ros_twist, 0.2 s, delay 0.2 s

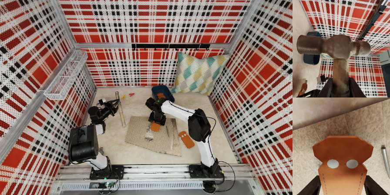R 307 -16 71, 1 1 -100, -34 -94 -2, 64. L 394 258 222, 76 -65 2, 4 7 100, 21. Camera -123 75 884, 64 -1 -76, -1 -100 1

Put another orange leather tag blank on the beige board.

right_twist: {linear: {x: 0.015, y: 0.032, z: -0.107}, angular: {x: -0.01, y: 0.00, z: -0.13}}
right_gripper: {position: 0.059}
left_twist: {linear: {x: 0.000, y: 0.000, z: 0.000}, angular: {x: 0.00, y: 0.00, z: 0.00}}
left_gripper: {position: 0.000}
